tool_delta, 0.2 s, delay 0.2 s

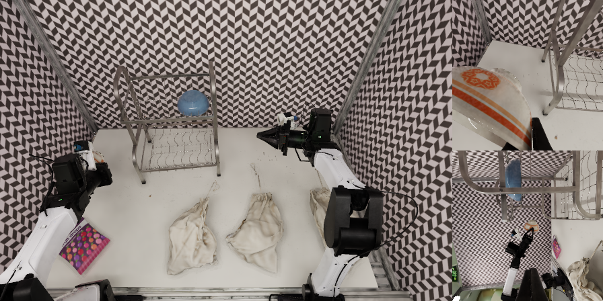R 109 603 554, -96 10 26, 10 99 -5, 0. L -408 677 486, -7 51 86, 98 -12 15, 6. Camera 889, 0 78 63, 100 1 0

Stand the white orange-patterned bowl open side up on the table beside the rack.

R500500500500500500500 L530427553506479586494
